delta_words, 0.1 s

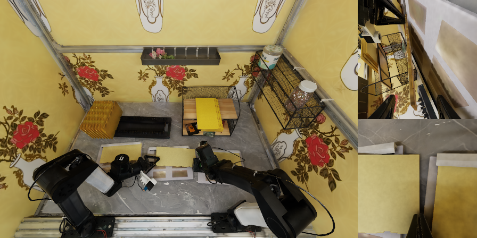R 93 781 342, -24 85 48, 97 25 4, 0. L -122 747 339, 81 32 49, -37 93 -1, 54. Camera 799, 0 77 64, 100 1 0

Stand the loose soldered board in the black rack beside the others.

R right 5 down 10 near 10 tipnear 2 tipright 1 L right 18 up 3 away 5 ccw 2 tipright 2 close 21
